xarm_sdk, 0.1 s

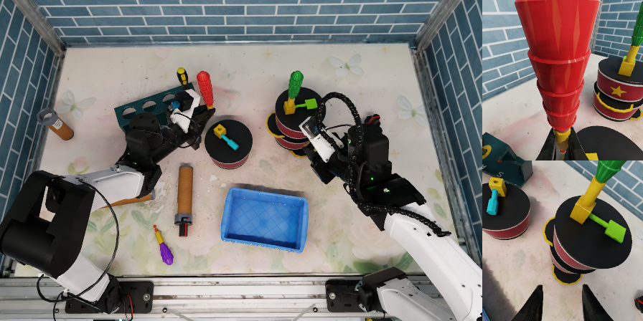R 325 -173 154, 68 39 -62, 64 -74 23, 38. L 422 71 150, 70 -70 -16, -71 -71 0, 14. Camera 10 -12 845, 37 1 -93, 0 -100 -1
right.set_servo_cartesian([324.8, -172.8, 154.2, 159.2, -48.8, 56.8])
right.set_gripper_position(340)
left.set_servo_cartesian([421.7, 71.1, 149.9, -179.8, -81.0, -45.4])
left.set_gripper_position(123)

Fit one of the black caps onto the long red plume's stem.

right.set_servo_cartesian([325.6, -205.2, 146.9, 159.5, -43.2, 58.5])
right.set_gripper_position(346)
left.set_servo_cartesian([421.6, 71.1, 149.7, -179.9, -80.9, -45.2])
left.set_gripper_position(112)
